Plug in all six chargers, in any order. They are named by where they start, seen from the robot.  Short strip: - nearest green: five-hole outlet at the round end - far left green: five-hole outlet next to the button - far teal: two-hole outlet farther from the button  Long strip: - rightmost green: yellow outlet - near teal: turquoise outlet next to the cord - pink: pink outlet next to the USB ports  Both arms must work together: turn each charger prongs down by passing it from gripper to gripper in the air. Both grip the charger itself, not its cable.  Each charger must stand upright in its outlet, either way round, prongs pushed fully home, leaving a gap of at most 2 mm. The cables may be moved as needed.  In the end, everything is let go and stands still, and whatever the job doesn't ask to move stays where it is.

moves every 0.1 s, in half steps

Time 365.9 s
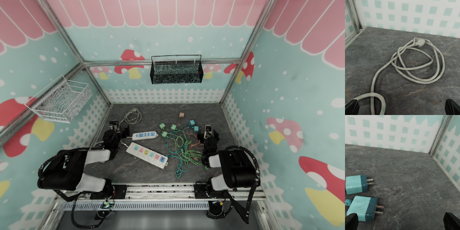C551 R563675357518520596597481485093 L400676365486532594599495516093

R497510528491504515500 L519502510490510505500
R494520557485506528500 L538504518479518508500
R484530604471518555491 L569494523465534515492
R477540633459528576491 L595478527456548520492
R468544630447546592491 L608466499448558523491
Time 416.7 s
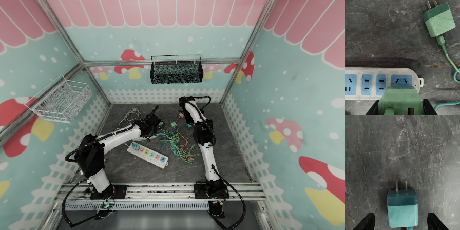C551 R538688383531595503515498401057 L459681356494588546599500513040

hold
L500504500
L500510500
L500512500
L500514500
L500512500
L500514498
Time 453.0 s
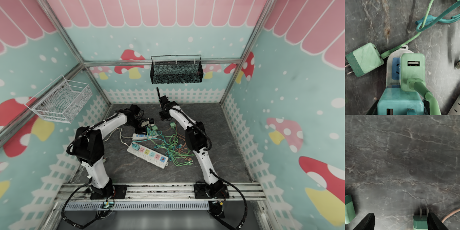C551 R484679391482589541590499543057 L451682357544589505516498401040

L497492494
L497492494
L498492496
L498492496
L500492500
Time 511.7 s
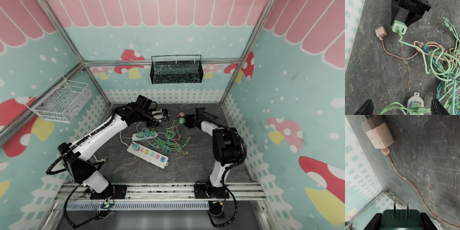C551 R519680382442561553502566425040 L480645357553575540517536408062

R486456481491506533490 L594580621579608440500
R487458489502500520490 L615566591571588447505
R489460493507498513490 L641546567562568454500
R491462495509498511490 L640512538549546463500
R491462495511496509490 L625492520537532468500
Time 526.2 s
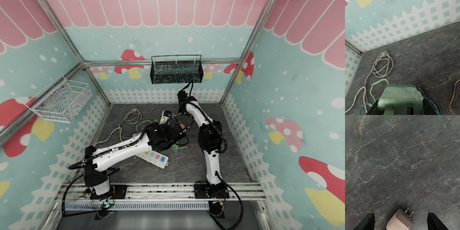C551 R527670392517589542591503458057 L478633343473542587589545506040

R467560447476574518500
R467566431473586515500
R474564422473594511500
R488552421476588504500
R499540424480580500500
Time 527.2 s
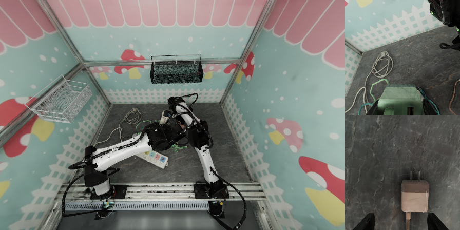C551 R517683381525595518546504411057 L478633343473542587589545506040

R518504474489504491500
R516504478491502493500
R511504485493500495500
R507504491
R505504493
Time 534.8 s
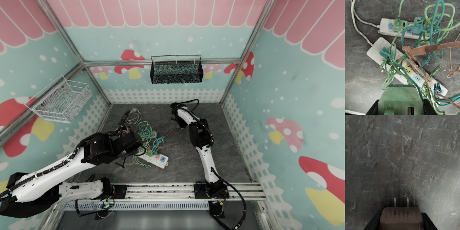C551 R523697380528595513545499411040 L444643311496586551596489525040

L497510494
L498506496
hold
hold
hold
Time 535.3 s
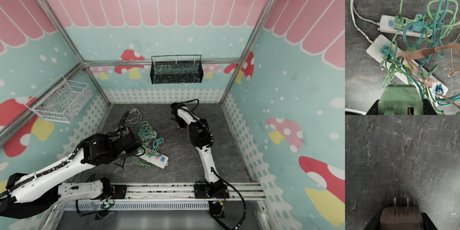C551 R523697380528595513545499411040 L444644310497587550596489525040

hold
hold
hold
hold
hold
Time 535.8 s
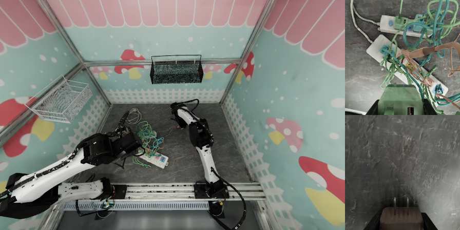C551 R523697380528595513545499411040 L444644310497587550596489526040

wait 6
R508476501
R518452504
R545434510
R568418517
R588422517500498500490
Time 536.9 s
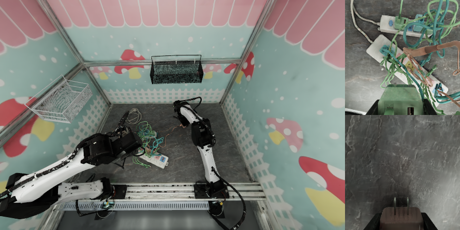C551 R529693382528595512545498411040 L444644310497587550596489526040

R596426519
R596436515500494502490
R594442515500492502490
R592450513502490502490
R594452511502490502490
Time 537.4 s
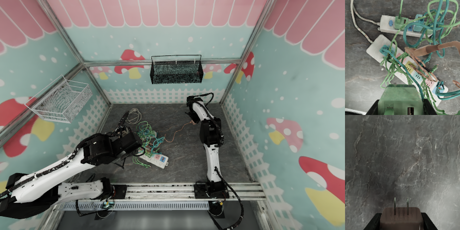C551 R551687385528596510545497411040 L444644310497587550596489526040

R593454509504490502490
R595460507504490502490
R595466503504490502490
R595468503504490502490
R595468501506490499490
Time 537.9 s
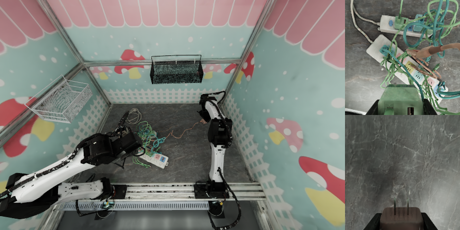C551 R572684386526596510547496412040 L444644310497587550596489526040

R594466499508488499490
R586464498508488499490
R578462498508490497490
R547466505510492497490
R519470508508492497490
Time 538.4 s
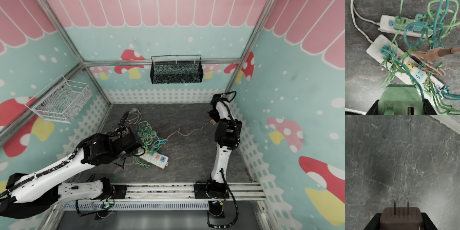C551 R588683383526596510549496413040 L444644310497587550596489526040

R503472510508494499490
R495472513508496499490
R497472510508498499490
R497472510510498499490
R497472510508498499490
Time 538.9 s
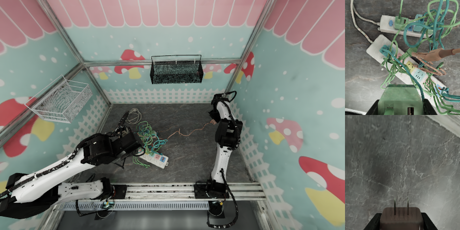C551 R589682383526596512550497414040 L444644310497587550596489526040

R497476510508498499490
R499486508
R499494506
R501498506
R500498504
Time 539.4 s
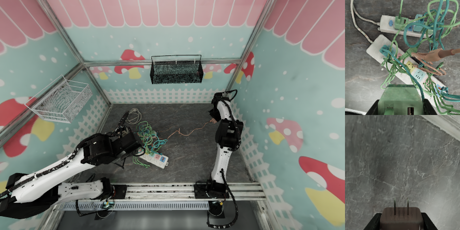C551 R588680384526596514551499414040 L444644310497587550596489526040

hold
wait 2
R506500523510494495490 L514496515498500504490
R510502545517488490490 L527492531497500506490
R511502551519488490490 L541490548493500509490
R512504545517488490490 L548488556491502507490
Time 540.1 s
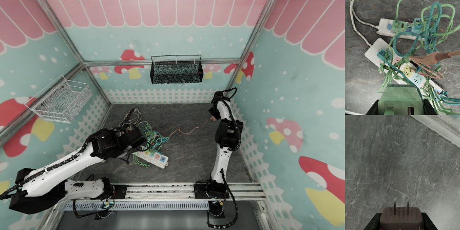C551 R589678390528593524555505417040 L447644316492587548596493527040

R511510535513490491490 L545504550491506507490
R511514529511490489490 L540520542488510505490
R512514525509492489490 L535542529488512503490
R512510525509492489490 L534552523490514501490
R512506525511492489490 L527562511494516499490
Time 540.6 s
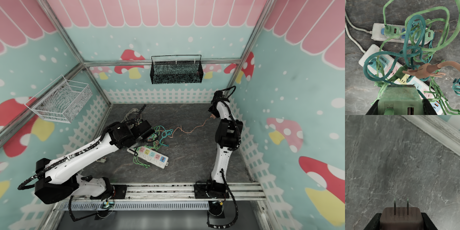C551 R590678397530589534561510421040 L451649323489589544597501524040

R512508525511494489490 L520576502494516499490
R512508521509494489490 L516574498494514497490
R512502525511494489490 L514560499497512492490
R512502517507496489490 L516530500499510490490
R509508507503498492490 L518512500499506490490
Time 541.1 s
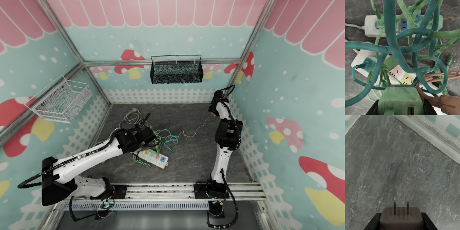C551 R591677402532585541565513425040 L451662323488590543598505517040

R508510499 L520504500499504490490
R506512495 L516504496497504492490
R506514495 L514506497495502492490
R506512495 L512506495495502492490
R504508496 L512506495495502494490
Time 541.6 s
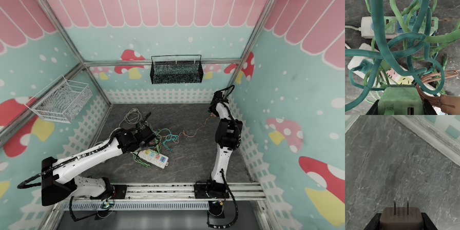C551 R592678402533585541565511425040 L452662323490590543599503516040

R502504498 L510506495495502494490
L508504495
L506504495
R500496500 L504502498
R500496500 L504502498
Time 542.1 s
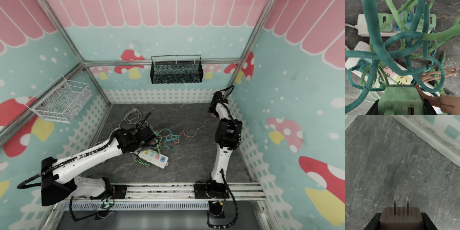C551 R592679402534585541565511425040 L453662323492590542599501515040

R500496500
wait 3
L499480492518500504490
L498460484537500508490
L499448466545502508490
L496442458547502505490
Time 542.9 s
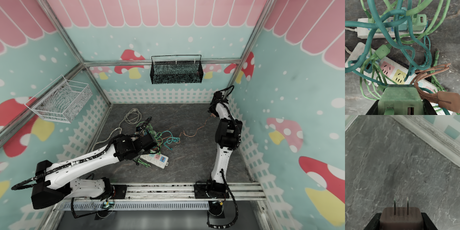C551 R592679402534585541565511425040 L455659317495585552599500510040

L485456453537502504490
L475468448529502505490
L463490453515508509490
L459506456505512512490
L459528476495518515490
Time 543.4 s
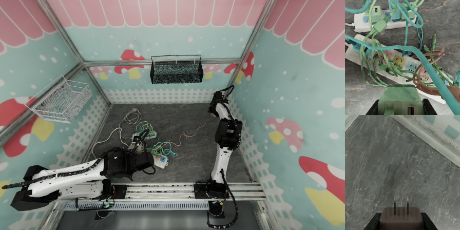C551 R592679402534585541565511425040 L454659305501582557600498500040

L466546485487524515490
L476560496483532512490
L487562507481536508490
L495558511484540502490
L505552512486544497490
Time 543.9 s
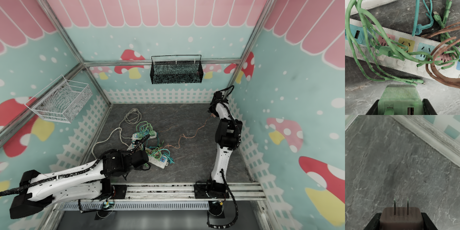C551 R592679401534585541565511425040 L449673303506590543598502483040

L509528509494534497490
L511506509500524498490
L513492509506514499490
L503490512506506501490
L497492512506502503490
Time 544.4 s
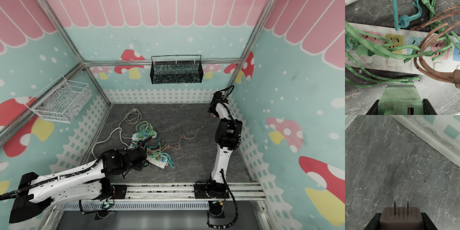C551 R592679401534585541565510425040 L451676303513591538595498470040

L495492511506500503490
L495492511506498503490
L495492511506498501490
L495492511506498501490
L497492508
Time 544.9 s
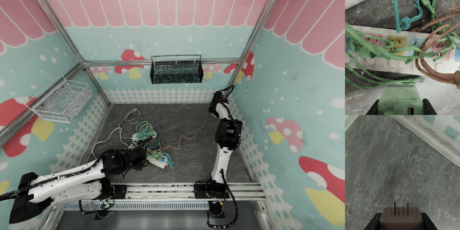C551 R592679401534585541565511425040 L450676303513591539595500470040

L499494506
L498494504
L500496502
L502496502
hold
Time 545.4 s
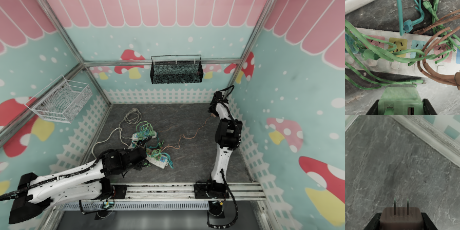C551 R592679401534585541565511425040 L450675304512590541595501470040

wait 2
L508502515498504500490
L513506529498508500490
L520510542496514500490
L526514542496518498490
L527512531496518496490
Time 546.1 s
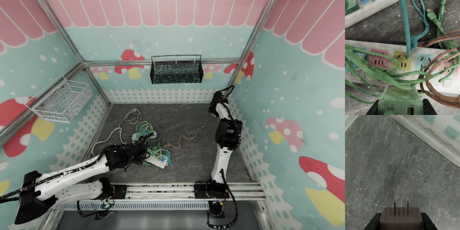C551 R592679401534585541565511425040 L450676311511591541595503468040

L526508524496518496490
L524508520496518496490
L522508520496516496490
L519508514495512494490
L517510512495510494490
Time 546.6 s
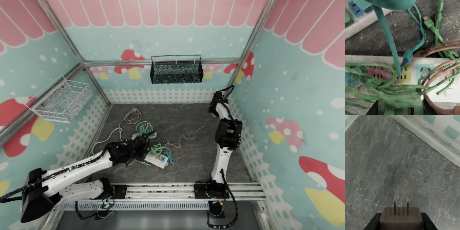C551 R592679401534585541565511425040 L451677316514591540593503462040

L515510513495508494490
L515510511497506494490
L515510509498504496490
L513510507498504496490
L511510507496504496490
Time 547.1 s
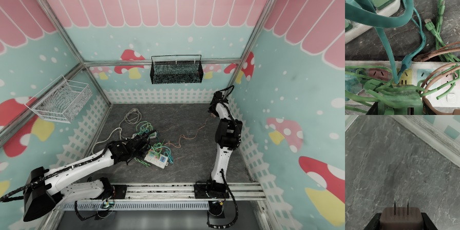C551 R592679401534585541565511425040 L452678318514591539592502461040

L511510505496504496490
L512508503496504496490
L512508501495504494490
L512506499497502494490
L512506499497502494490
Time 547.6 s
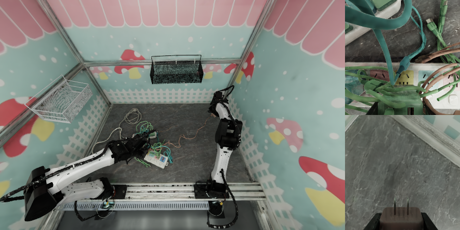C551 R592679401534585541565511425041 L452678319515591539592502460040

L514506499
L512506497
L508506497
L506504497
L502504498
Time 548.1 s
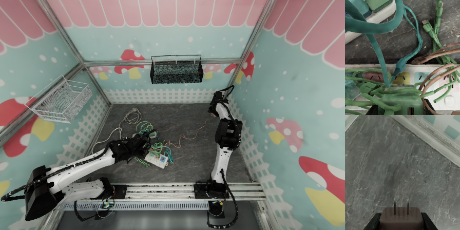C551 R592679402534585541565511425041 L453678319517591538591500460040

L500504498
L500504498
L498504498
L498504498
L498504496
L498504496
L498504498
L498504498
L498502498
L498502498
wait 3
L496504498
L496508500
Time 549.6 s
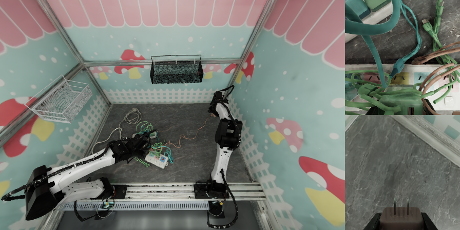C551 R592679402534585541565511425041 L453679319517591538591500460040

L496510500
L496506502
L498506504
L498504504
L498504504
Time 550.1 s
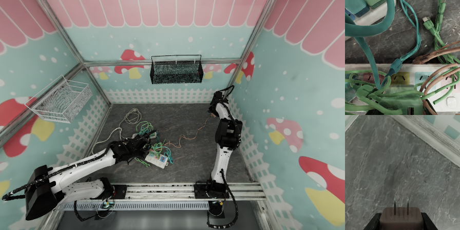C551 R592679402534585541565511425041 L453680318517591538591500460040

L498502502
L496502502
L496500502
L496500502
hold
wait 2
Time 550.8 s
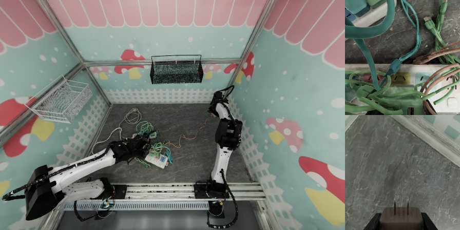C551 R592679402534585541565511425041 L453681319517591538592499460040

hold
hold
L498500502
L498500504
L498500504
L498500504
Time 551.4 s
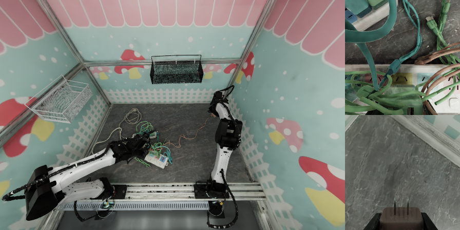C551 R592679402534585541565511425041 L452681319517591538591500460040

hold
hold
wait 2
L504500502
L504500502
L504498502
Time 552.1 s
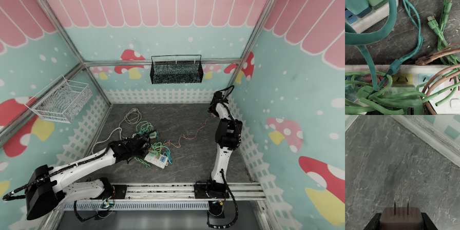C551 R592679402534585541565511425041 L452681319517591538591500460040

L504496502500500498490
L504496502
L504496502
L504496502
L504496502
L504496502
L504496502
L504496502
L504496502
L504496502
L504496502
L504496502
L502496502
L502496502
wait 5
L502502500
L502504500498500500490
L502506500
L502508500
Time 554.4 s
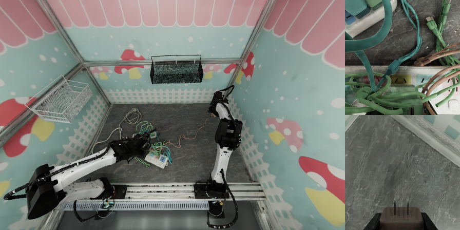C551 R592679402534585541565511425041 L453681320517591537592499460040

L500510500
L500510500
L500510498
L498510498
L498510496
L498510496
L498510496
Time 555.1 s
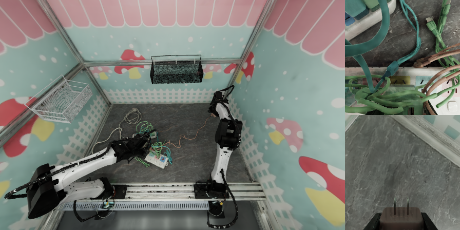C551 R592679402534585541565511425041 L453681320518591537592499460040

L498510496
L496510496
L495510494
L495508494
L495508494
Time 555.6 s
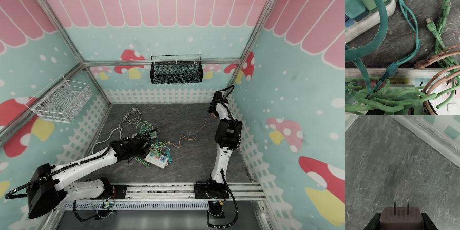C551 R592679402534585541565511425041 L454681320518591538592498460040

L493508495
L493508493496502504490
L491508493496502504490
L491506495496500504490
L491506495496500504490
L491506495496500504490
L491506495496500504490
L491506495
L491506495
L491506495
L491506495
L493504495
L494504497
L494500497498500502490
L496494496500500502490
L496490496502500500490
L494486497
L494486497
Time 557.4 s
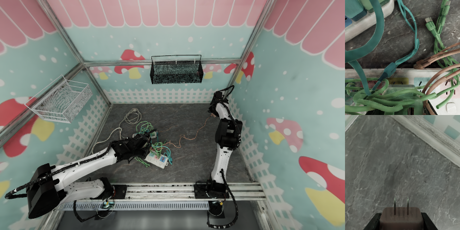C551 R592679402534585541565511425041 L454681320519591537591498459040

L494486497
L496486500
L496486500
L496486502
L496486502
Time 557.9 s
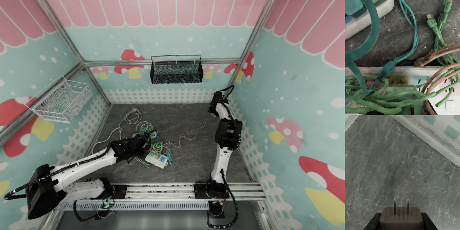C551 R592679402534585541565511425041 L453681319519591536591498459040

L498486504
L501488506
L503488510506498497490
L507490511506500497490
L513490511506500495490
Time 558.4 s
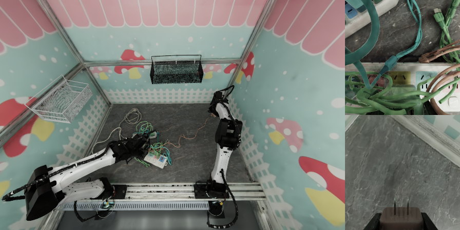C551 R592679402534585541565511425041 L451681318516592536592500460040

L513490511505500493490
L513490509505500493490
L513490509505500493490
L513490509505500493490
L513490509506500495490
L511490507
L509492505
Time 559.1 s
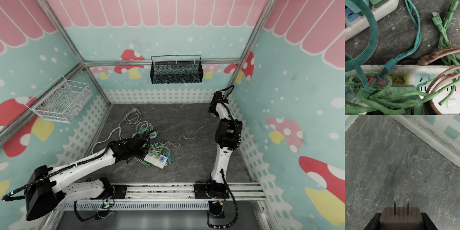C551 R592679402534585541565511425041 L452681319517591537592499460040

L507494505
L504494504
L504494504
L504496502
L502496502
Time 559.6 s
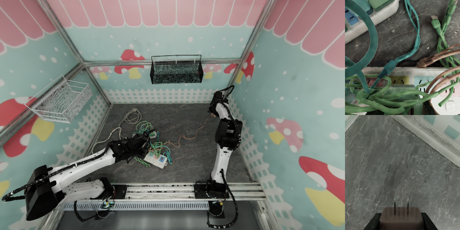C551 R592679402534585541565511425041 L452680320517591538592499460040

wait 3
L498502498
L496502498498500502490
L494504499
L492504497498500504490
L492506497
L490506497499500506490
L490506497
L492506497
L491506495
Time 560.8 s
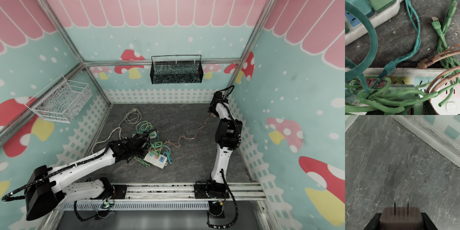C551 R592679402534585541565511425041 L452680320517591539592500461040

L491506495
L493506495
L493506495
L495506494
L496504496
L498504496
